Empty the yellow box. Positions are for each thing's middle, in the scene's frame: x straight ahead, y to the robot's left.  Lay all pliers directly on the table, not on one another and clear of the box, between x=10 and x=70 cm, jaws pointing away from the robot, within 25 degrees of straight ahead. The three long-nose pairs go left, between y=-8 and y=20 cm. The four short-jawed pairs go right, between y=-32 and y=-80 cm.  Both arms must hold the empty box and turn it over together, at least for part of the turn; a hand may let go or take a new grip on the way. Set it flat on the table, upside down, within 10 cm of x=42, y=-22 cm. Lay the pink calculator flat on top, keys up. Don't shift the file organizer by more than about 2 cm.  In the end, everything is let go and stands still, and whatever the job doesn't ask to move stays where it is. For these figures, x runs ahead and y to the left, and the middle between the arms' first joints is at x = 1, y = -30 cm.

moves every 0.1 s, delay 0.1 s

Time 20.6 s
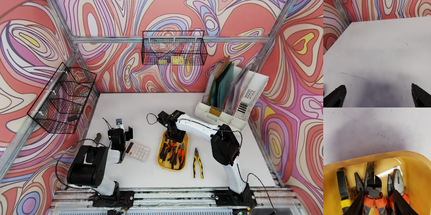C551 R518708357513599510592492462042 L433703377480539590598513516091

R499516502502498502500
R499515502
R498513503
R497511505
R498510504
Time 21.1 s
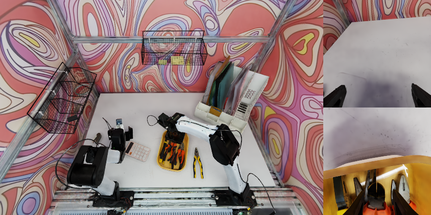C551 R518711358511599512592494462042 L433703377480539590598513516091

R500509502
R501507501
R501506501
R501506500
R502506500
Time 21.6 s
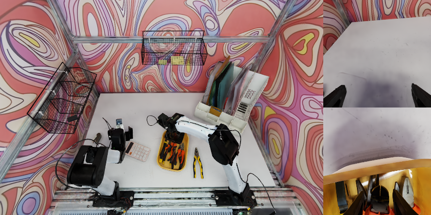C551 R517712358511599512593495463042 L433703377480539590598513516091

R502505500
R501503500
hold
hold
hold
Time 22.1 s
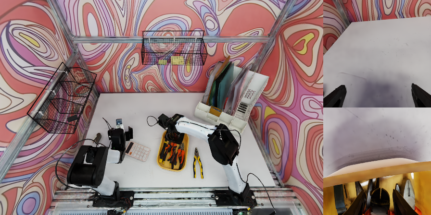C551 R517714358510599513593495464042 L433703377480539590598513516091

hold
R501500500499500499460
R501500500499500499460
R501500500500500500477
R501500500500501500477
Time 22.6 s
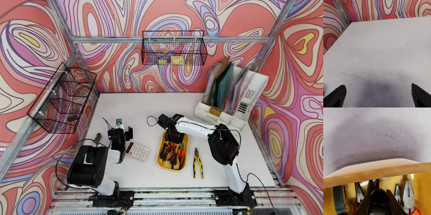C551 R517714358511599512593494465023 L433703377480539590598513516091

R501500500500501500477
R499487501
R497474503
R497457504 L515496496494503501491
R497443504 L531493492489506502491
R510436498500498501490 L551486487482509502484
R523435492500496502490 L559484484476510503489
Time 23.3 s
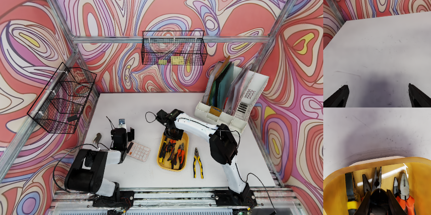C551 R515703360511599513593494465023 L443700376487544589599514507078

R546452483500492504490 L559491477469509505482
R564462478502488508490 L556501470464508508488
R572475475503485510490 L552508464462507510483
R565483482505482513490 L551510462462507511489
R554496488507481515490 L550515461462507511487
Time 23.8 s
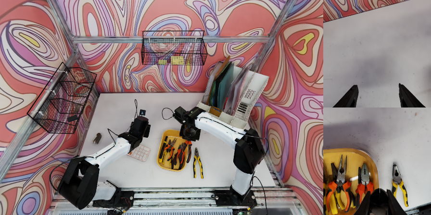C551 R542694350508599508596495473023 L474689372502568573597516483051

R550506490508480514490 L550515461463508511492
R545518490508480513490 L551518461465508511493
R541524493509481513490 L553520462467508510500
R530524498509482512490 L554524462469508509500
R522520502510484511490 L553525463470508509500
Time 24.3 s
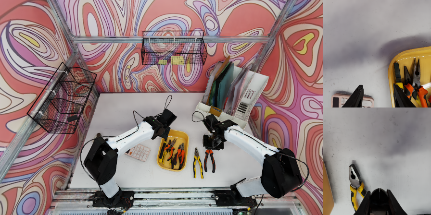C551 R567706340496600507599504487023 L501692364504590544592514462041

R506506509510487509490 L543522467473506508500
R496496512511490508490 L535518471477505508500
R491489514510493506490 L514512476483502507500
R491489510508495505490 L500508482488500506500
R493490508507497504490 L491505486492499506500
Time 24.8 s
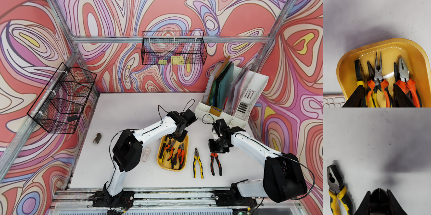C551 R571710341491599510599509496023 L518697357504597523587508452041

R494490506506498504490 L492504491494499505500
R495491505505498504490 L494503494496499504500
R497495503503499502490 L495503496497499503500
R498498501 L495504496497499503500
L496504497498500503500
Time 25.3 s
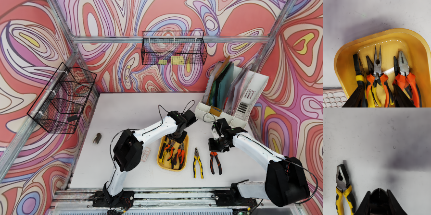C551 R569708342488598514599513499023 L517698355501598520588509452041

L498503499
hold
hold
hold
hold
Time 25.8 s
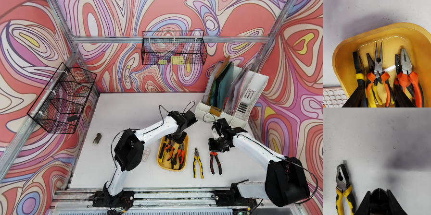C551 R569708342488598514599513499023 L516699354499598518587510452041

hold
R500510500 L501504504501499500490
R500520500 L502509507501499500490
R500526500 L501519507501499500494
R500528501 L499526505
R500524504 L497529504
R499520505 L496529504
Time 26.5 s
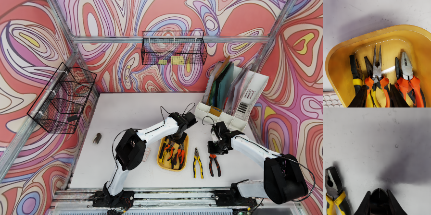C551 R569716341488598514599512499023 L516704354498598518587510452032

R499513505 L497526506
R500508504 L498524506
R500505502 L497523505
R501505500 L496521504
R501505498 L496519504
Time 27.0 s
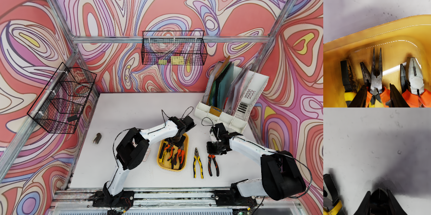C551 R569718343487598516599513500023 L516712355499598518588510453032

R501505498 L496518504
R501505498 L498516504
R501503498 L498516505
R501503498 L497513504
R501502498 L496509503
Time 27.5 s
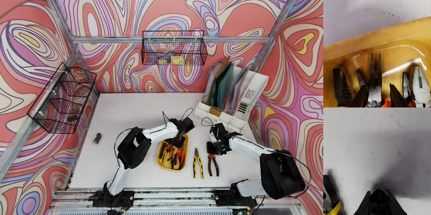C551 R569719342487598515599513499023 L517716356499598519588510453032

R501502498 L495506502
R501502498 L495505501
R501501498 L495506501
R501501498 L495506501
R501501498 L495505500
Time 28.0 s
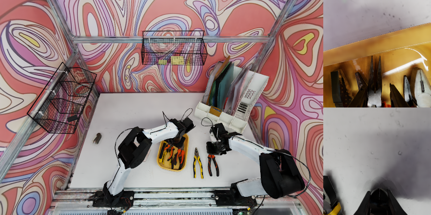C551 R569719342487598515599513499023 L516717357499598519588510453032

R501501498 L497503500
L498502500
hold
hold
R501501499499500500514 L499501500500500500468
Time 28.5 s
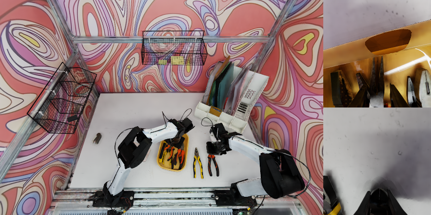C551 R569719342487598515599513499023 L516717357499598519588510453032

R501501499500500500515 L499501500500500500468
R501501500500500500513 L503501498498500498484
R504502499 L501501496498500499484
R504502499 L502501496498500499484
R504502499 L501501497
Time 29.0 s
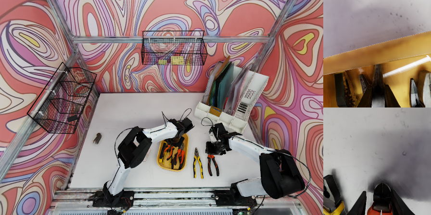C551 R568718343485598515599515500036 L515717358498598520588511454016

R504502499 L502500497498493499490
R504502499 L502498497498485499490
R504502499 L503497498499481499490
R504502499 L505496498499480499490
R503502499 L505488498499485499490
R503502499 L504480498499490500490
R504502499 L504469498500494500490
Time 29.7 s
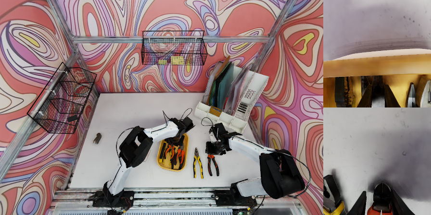C551 R568718343485598515599515500036 L515717357495598517595510470016

R504502499 L505458499501496500490
R504502499 L505442498
R503502499 L504429496
R504502499 L487426490502498499490
R504502499 L470430484502498499490
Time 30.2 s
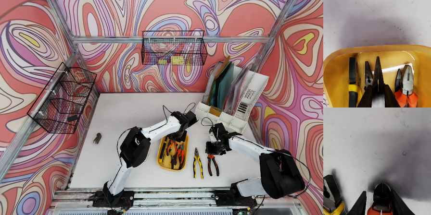C551 R568718343485598515599515500036 L518701359497598518596508472016

R504487499 L445450477503496500490
R504472499 L432462477505496498490
R503450500 L426473482507495496490
R499428506 L432479490509495494490
R482423513504502502500 L439482495511496492490
